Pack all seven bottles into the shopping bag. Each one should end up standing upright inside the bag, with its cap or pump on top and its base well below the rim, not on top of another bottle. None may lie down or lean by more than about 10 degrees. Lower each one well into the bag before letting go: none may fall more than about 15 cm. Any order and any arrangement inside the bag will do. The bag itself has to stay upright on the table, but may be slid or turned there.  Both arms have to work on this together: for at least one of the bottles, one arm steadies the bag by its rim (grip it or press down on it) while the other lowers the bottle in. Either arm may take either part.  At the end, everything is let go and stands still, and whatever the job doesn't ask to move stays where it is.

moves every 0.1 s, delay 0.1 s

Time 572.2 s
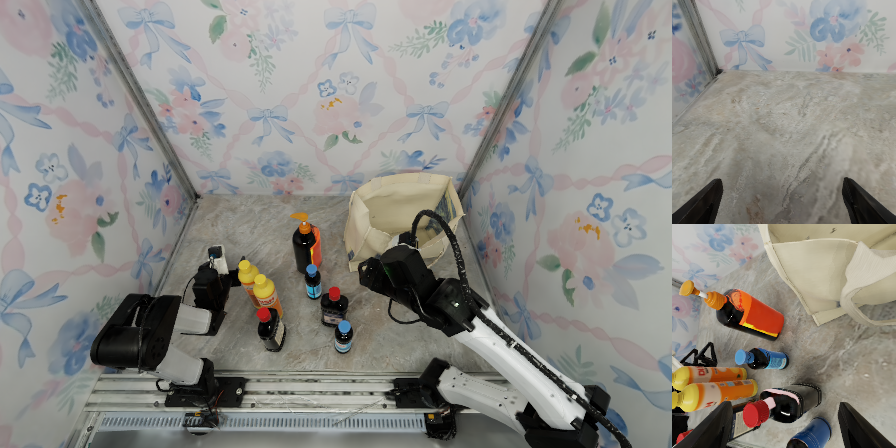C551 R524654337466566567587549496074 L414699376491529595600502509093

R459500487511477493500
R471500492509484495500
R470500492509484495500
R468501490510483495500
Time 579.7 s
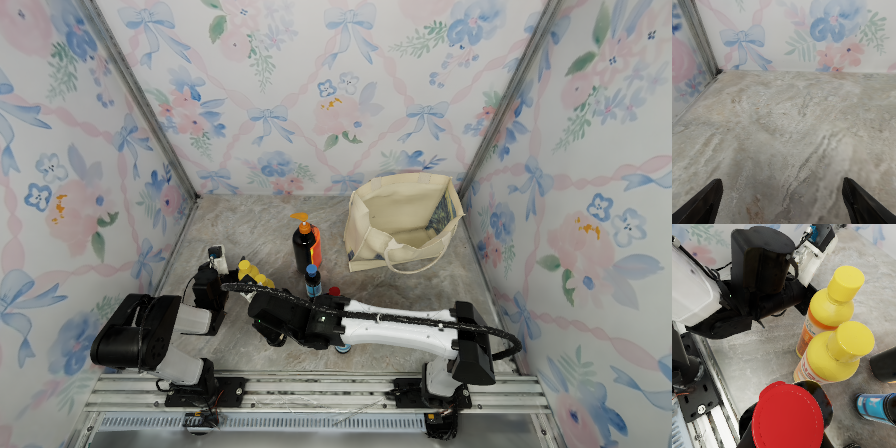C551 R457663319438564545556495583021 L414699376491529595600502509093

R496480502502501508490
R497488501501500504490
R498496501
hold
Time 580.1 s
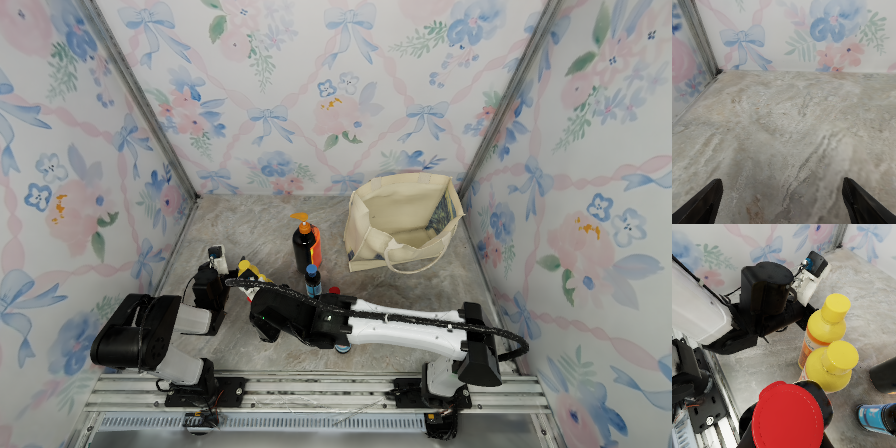C551 R456657319433558547556498583021 L414699376491529595600502509093

R500503500
R500504500
R500504500
R508503500498501497490
R516502501497501494490
R522496502496502494490
R525490502496502495490
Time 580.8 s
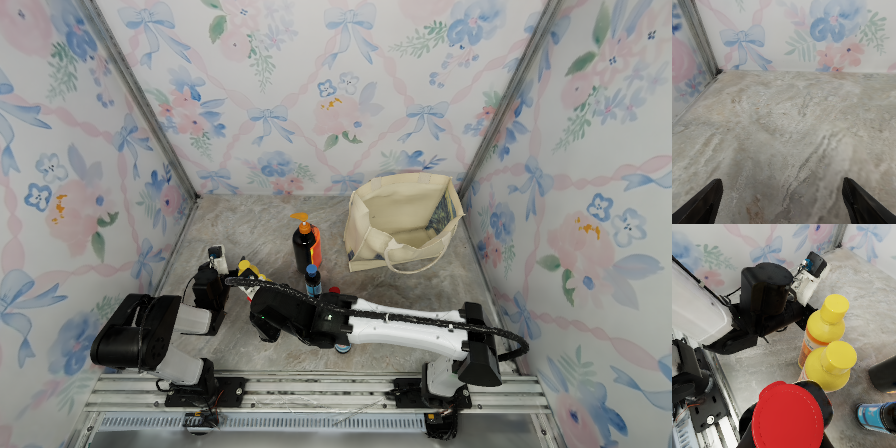C551 R457656319434559546556498583021 L414699376491529595600502509093

R528486505496502497490
R528485505496502497490
R533485507496503495490
R537486507496503493490
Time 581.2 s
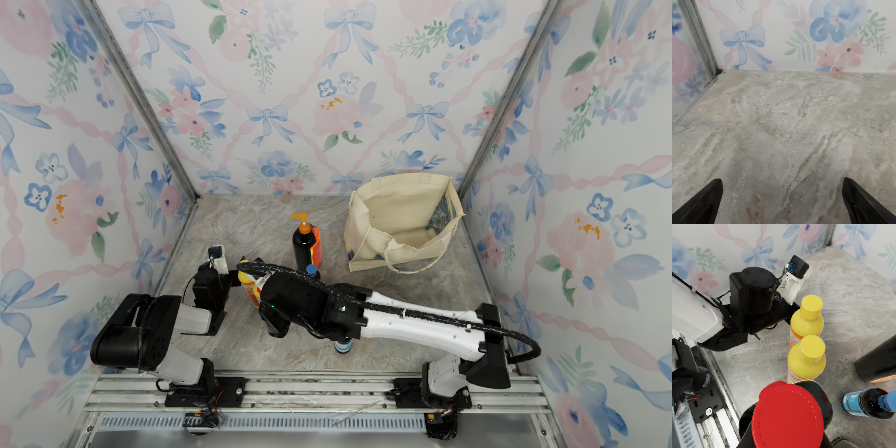C551 R463650321436560548559499581021 L414699376491529595600502509093

R544480512497505493490
R550474517498507494490
R551467522499508496490
R550463524500509498490
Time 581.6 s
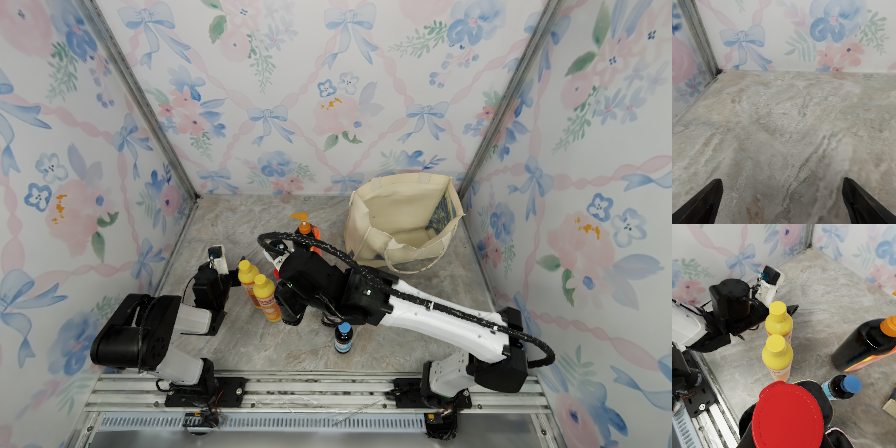C551 R475639327440561552565499576021 L414699376491529595600502509093

R546468523501508498490
R542475521501507497490
R542479523501508496490
R543479525502509495490
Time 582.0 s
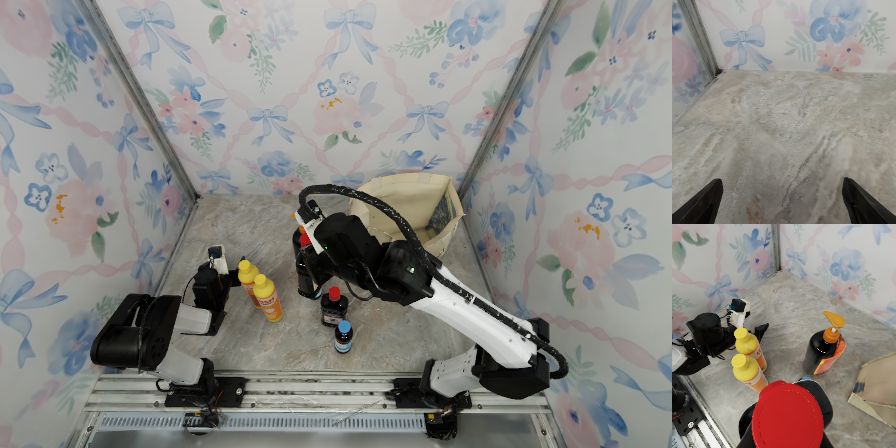C551 R489623337444555563575500566021 L414699376491529595600502509093

R544475530503510497490
R544472533504512499490
R544475537505513499490
R541479539505514499490
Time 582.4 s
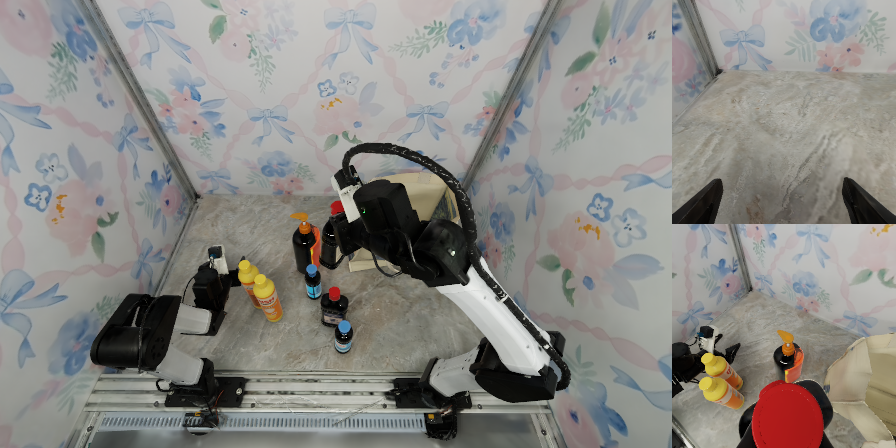C551 R505609347453547575585500553021 L414699376491529595600502509093

R533491537503512497490
R526500536502511496490
R513508528499507496490
R513509530500507497490
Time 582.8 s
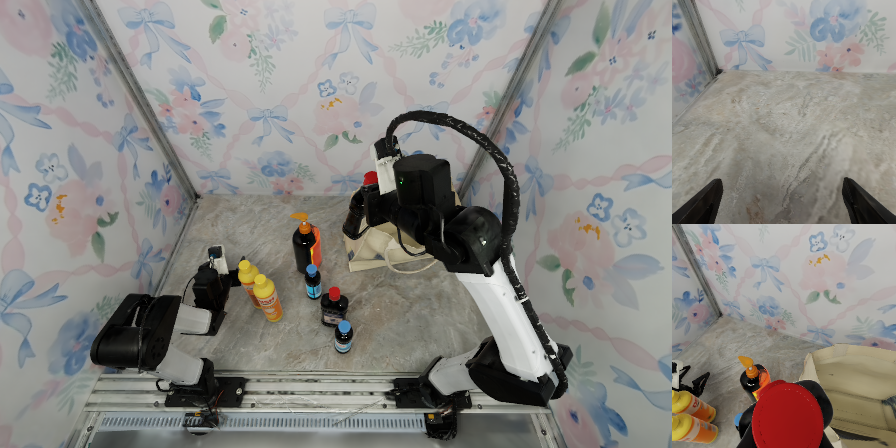C551 R520600357466540585593499537021 L414699376491529595600502509093

R516505533501509498490
R515504532502508499490
R517507535502509499490
R517510536501510499490
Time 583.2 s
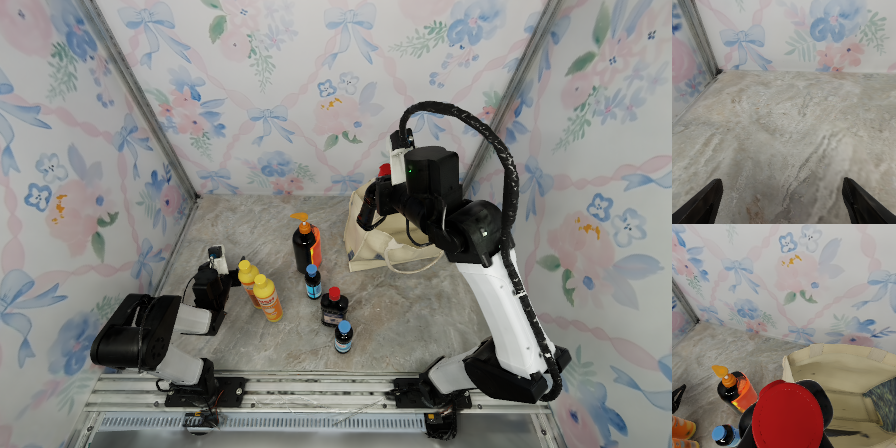C551 R528600363477539589596498526021 L414699376491529595600502509093

R517515536500510499490
R514521536499509498490
R510524535498508498490
R509523534499507499490
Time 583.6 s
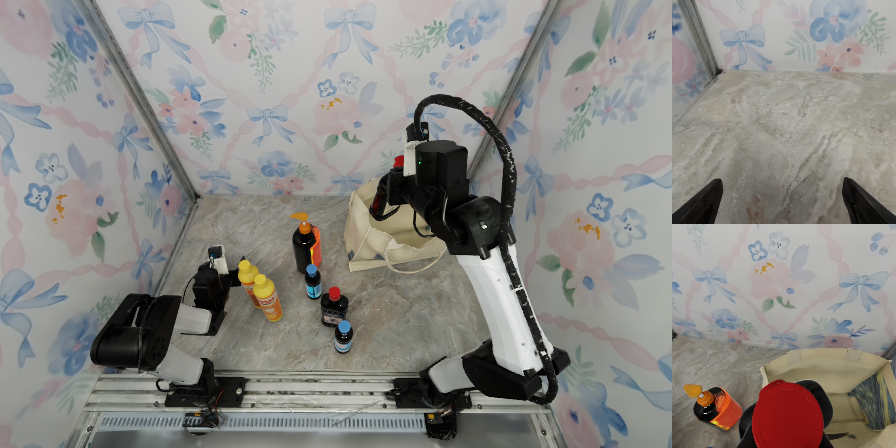C551 R537600370487537592599498514021 L414699376491529595600502509093

R512520536501508501490
R515520538502509502490
R518524539502511502490
R520528539502511503490
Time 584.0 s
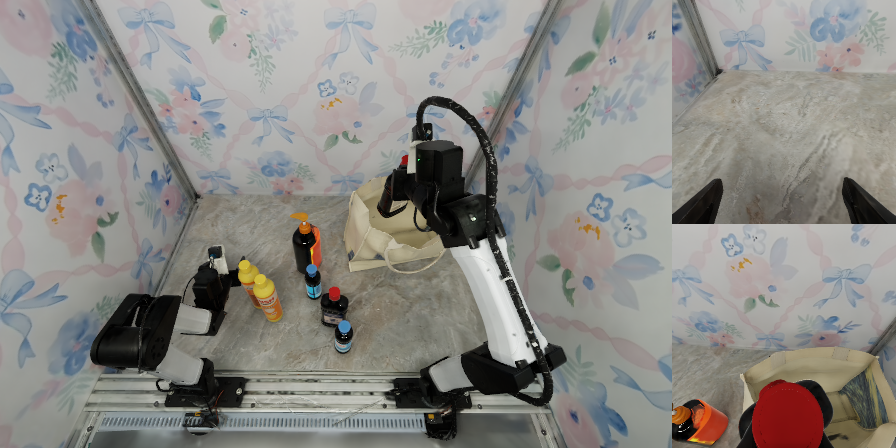C551 R543605377496537593600498505021 L414699376491529595600502509093

R518530537501511503490
R519533534501510504490
R519533533501510504490
R520537534501511504490
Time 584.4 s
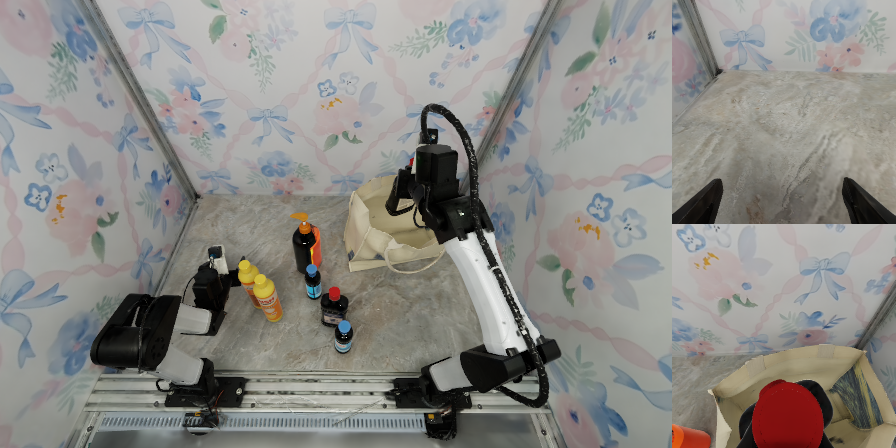C551 R550613384506538592600499493021 L414699376491529595600502509093

R516530528501509503490
R514531527501508503490
R512532526500506502490
R512534525499506502490
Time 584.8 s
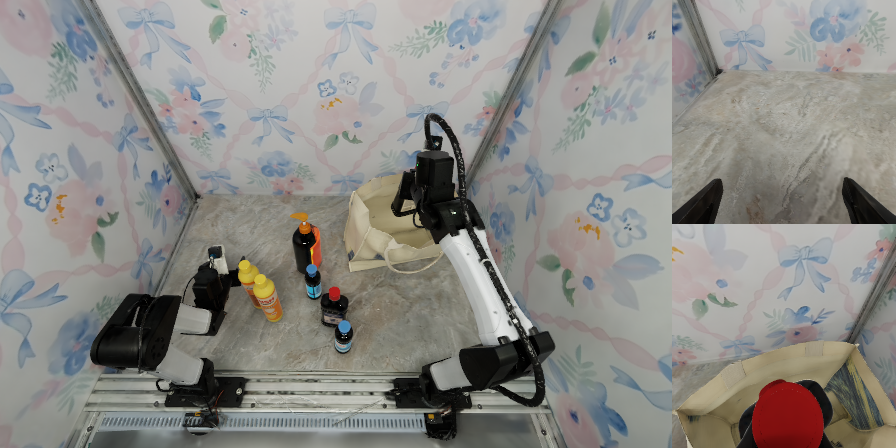C551 R556621390514538591599501484021 L414699376491529595600502509093

R511534523498506502490
R508529520498504502490
R506527517499503501490
R505524515499503501490
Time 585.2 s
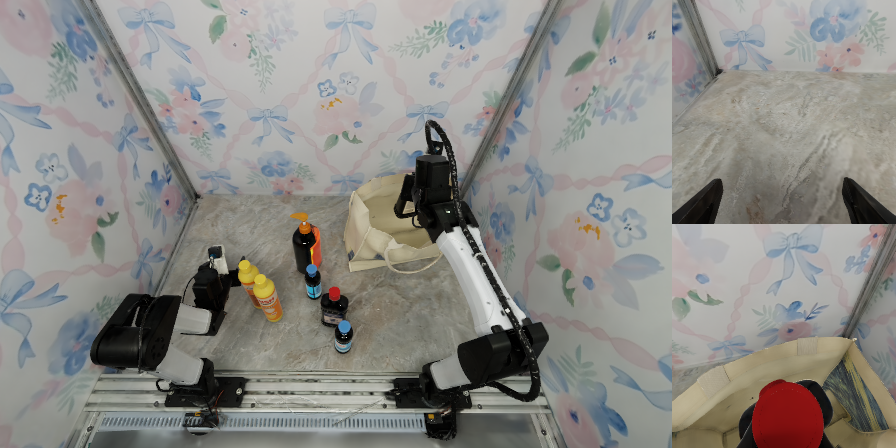C551 R560627393518540590598502479021 L414699376491529595600502509093

R504524514498502501490
R504524513497502501490
R505524512497502500490
R504526512497502500490
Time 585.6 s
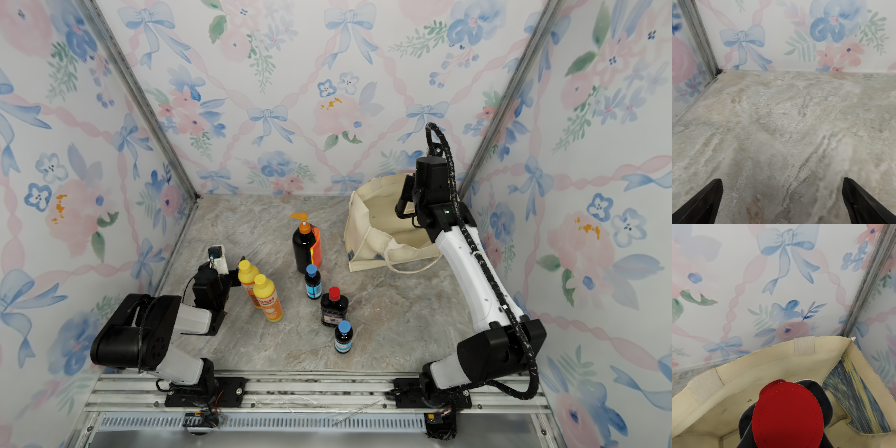C551 R561629395520540590597502477021 L414699376491529595600502509093

R504528512496502500490
R503525512497502500490
R502522511497501500490
R501520510
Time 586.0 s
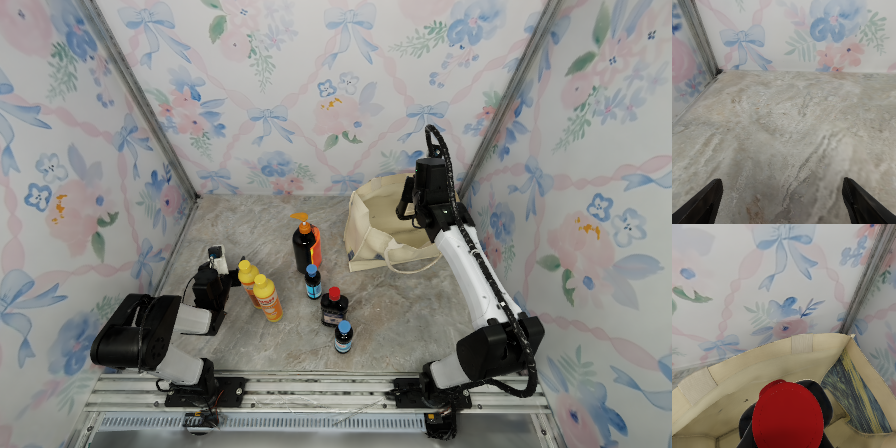C551 R562631396521541589597502476021 L414699376491529595600502509093

R501518509
R501518509
R501519509
R500517507
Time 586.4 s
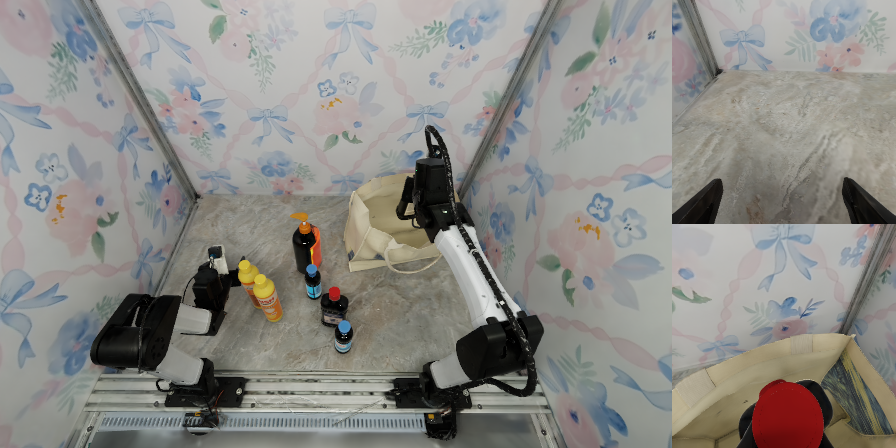C551 R562632396521541589597502476021 L414699376491529595600502509093

R500512505
R499504502
R499497500
R499496499
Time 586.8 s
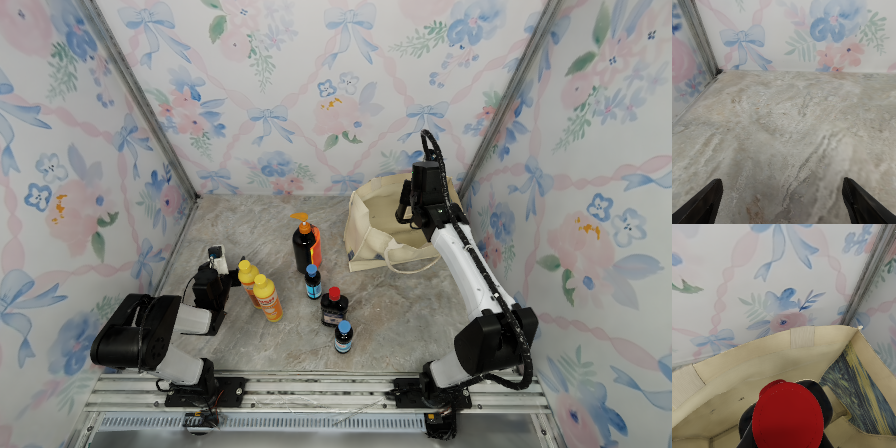C551 R562637398522543587597501475021 L414699376491529595600502509093

R499497499
R500498498
R499498498
R499499498
R504505504500501501490
R508511509500502501490
R514523514499504500490
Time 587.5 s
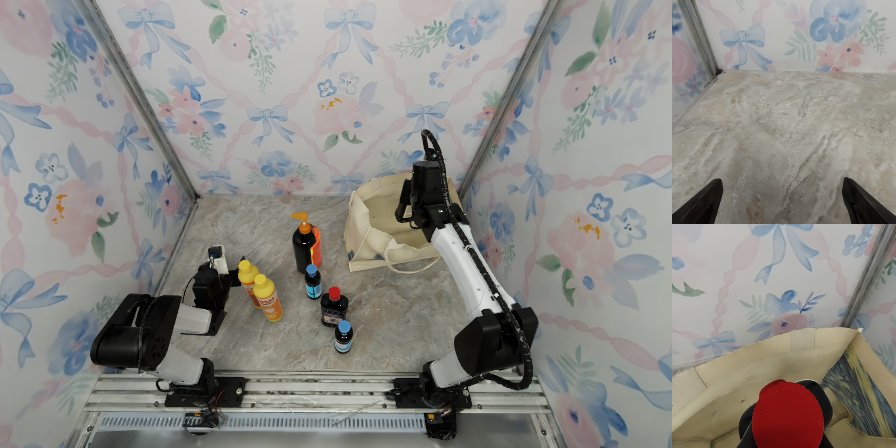C551 R563637399522543588597502475021 L414699376491529595600502509093

R518535519496505499490
R513533517496504499490
R513536517495504499490
R514535516495504499490
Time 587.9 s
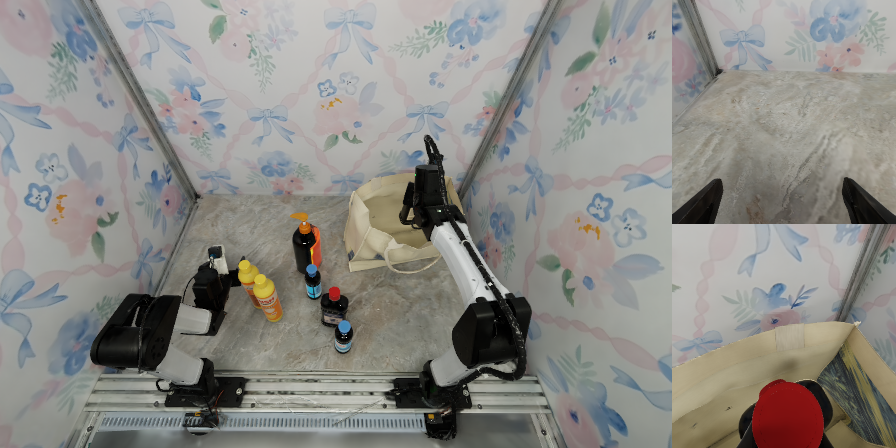C551 R568645403526545585596501471021 L414699376491529595600502509093

R512525514497503500490
R515530515497504500490
R515535515497504500490
R512531513497503500490
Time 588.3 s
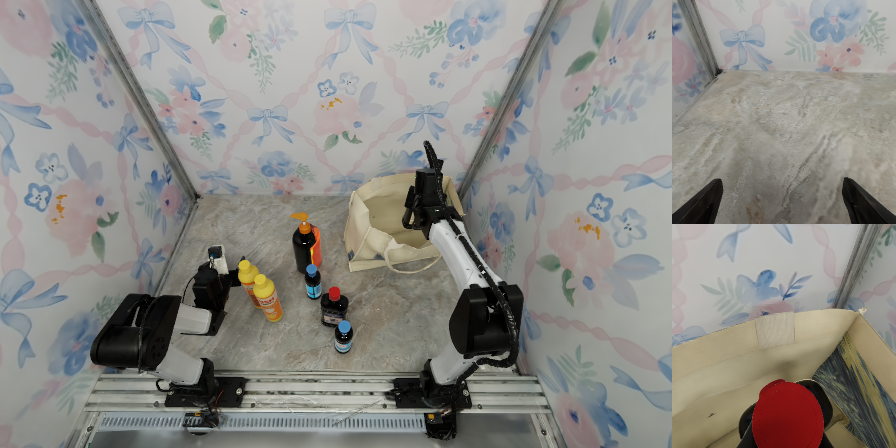C551 R572653406529548583594500467021 L414699376491529595600502509093

R511532513496503500490
R510529512497502500490
R510525512498502500490
R509523510
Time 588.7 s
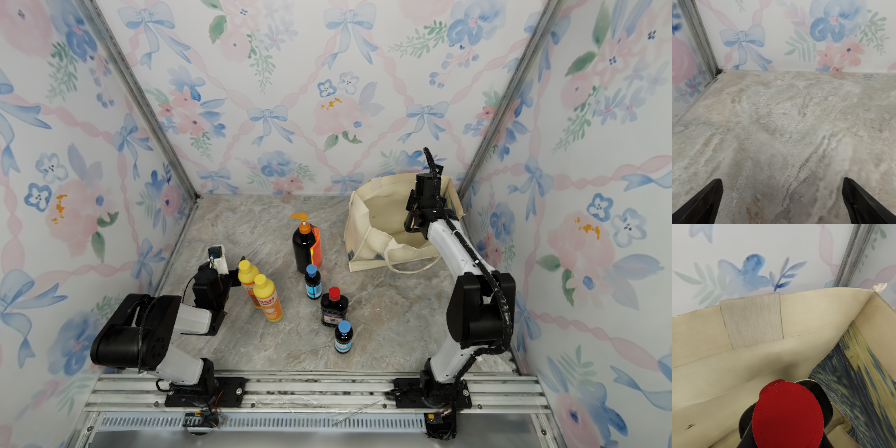C551 R576661410532550581593499464021 L414699376491529595600502509093

R508521508497502500490
R505520506497501500490
R504518504497501500490
R504517504497501500490
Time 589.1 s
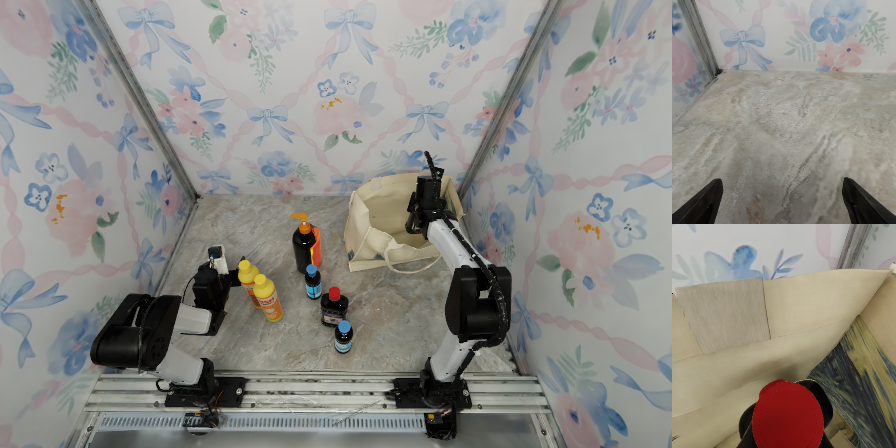C551 R578666412533551580593499462021 L414699376491529595600502509093

R504517503497501500490
R505518503496501500490
R505520503496501500490
R504518502496501500490
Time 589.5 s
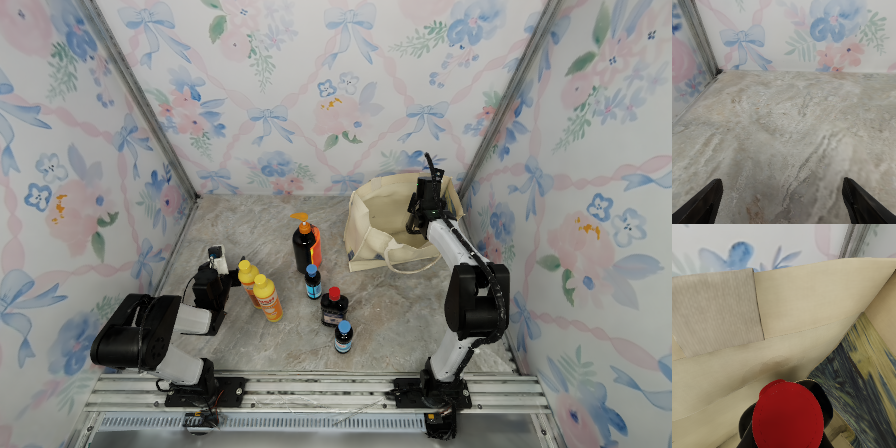C551 R579667413534551579592499462021 L414699376491529595600502509093

R502515501497500500490
R501512500497500499490
R501511500
R501510500
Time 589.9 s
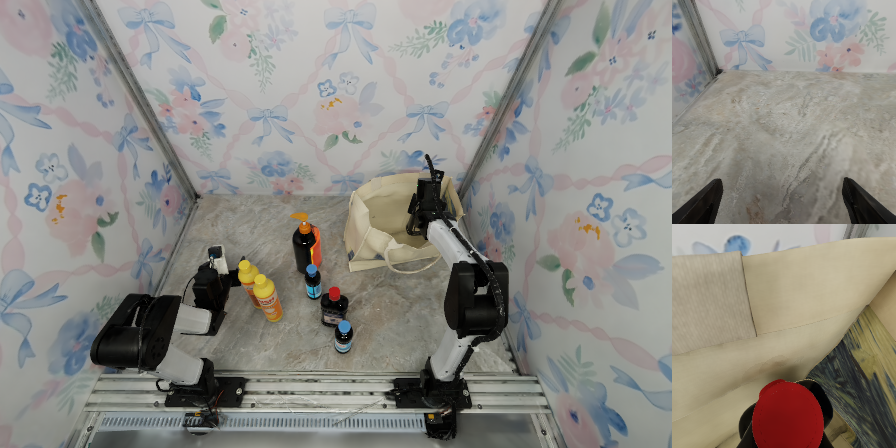C551 R580669413534552579592499461021 L414699376491529595600502509093

R501510500497500499490
R501510500497500499490
R501509499
R501506499
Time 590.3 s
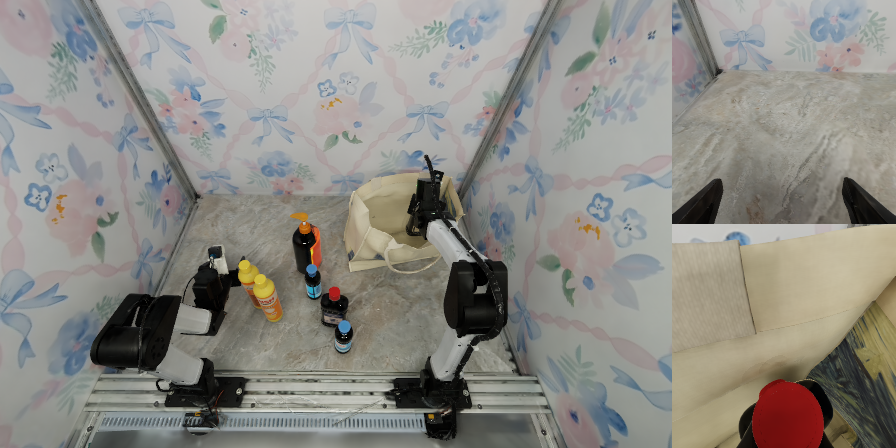C551 R580671413534552578592498461021 L414699376491529595600502509093

R500502499
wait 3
R505509501
R508520503498500500490
R509527503
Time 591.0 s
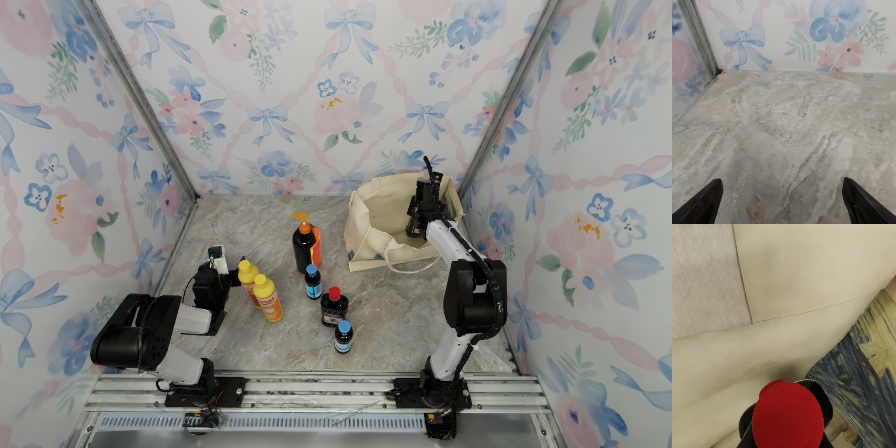C551 R580672413534553578592498461021 L414699376491529595600502509093

R507531503
R501523502
R497514503
R496515501498498501529
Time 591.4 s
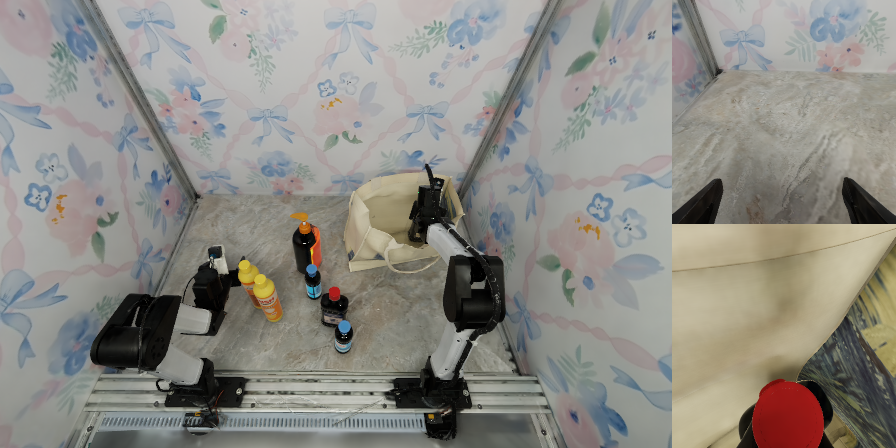C551 R583678414536553577591497460021 L414699376491529595600502509093

R496515500497498501529
R496515499497498501524
R496519496494498501500
R496525492491498501500
